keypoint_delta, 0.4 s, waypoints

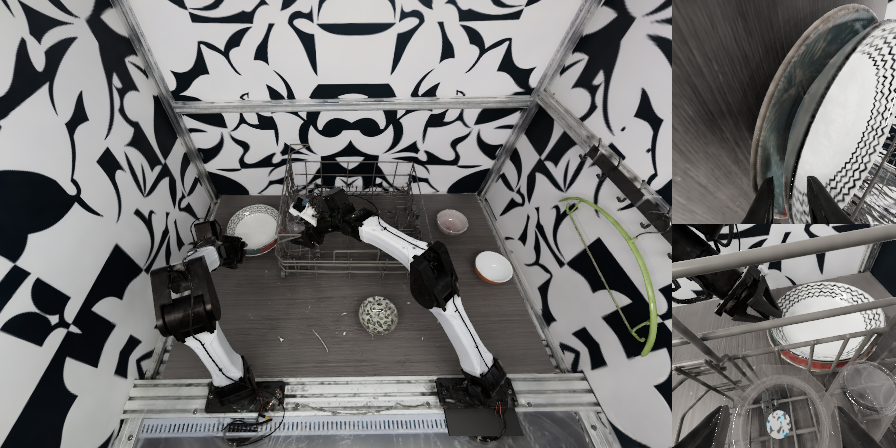R -126 727 554, -87 48 10, 16 7 98, 68. L -325 827 554, 20 75 63, 17 -66 73, 21. Camera 885, 0 78 63, 100 0 0

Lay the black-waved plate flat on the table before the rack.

R498523496510510544498502464 L501501501495510489501486515
